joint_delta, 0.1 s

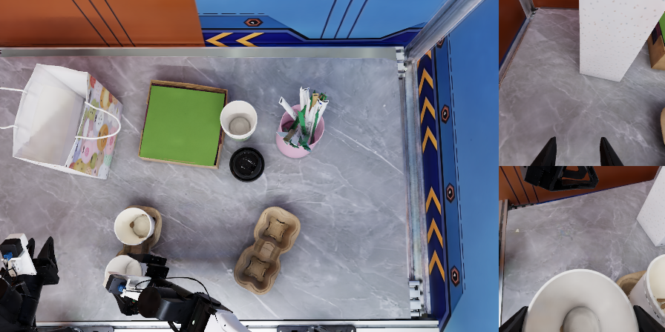R joints 68 99 54 15 -2 -1, 176 147 126, 30 81 -50, 94 -34 0, 88. L joints 10 34 27 -28 6 4, 248 336 152, 81 5 -58, 7 -100 0, 38. Camera 288 -137 1152, 14 0 -99, -1 -100 0

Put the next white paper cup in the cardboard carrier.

R500509496500508509498 L500500500500500500501
